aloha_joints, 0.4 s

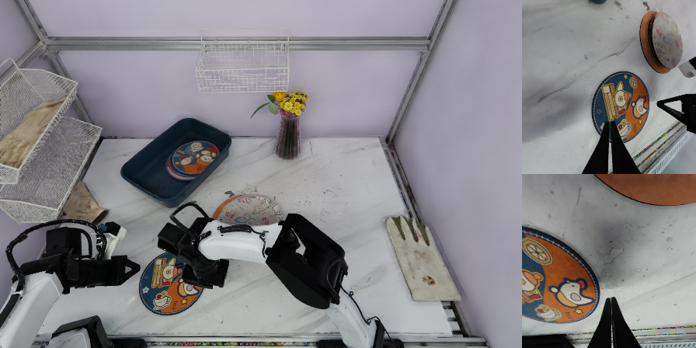R joints 65 121 89 -56 -1 75, 166 67 32, 0 4 -100, -17 -98 -4, 0. L joints 16 50 24 -46 34 13, 187 256 72, 41 -48 -78, -16 -88 45, 0. Camera -129 -74 824, 64 1 -76, 0 -100 0
[0.279, 0.880, 0.422, -0.798, 0.599, 0.231, 0.00, 1.129, 2.108, 1.554, -0.972, -0.018, 1.307, 0.00]

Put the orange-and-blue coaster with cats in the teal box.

[0.075, 0.824, 0.336, -0.615, 0.261, 0.116, 0.00, 1.129, 2.108, 1.554, -0.972, -0.018, 1.307, 0.00]
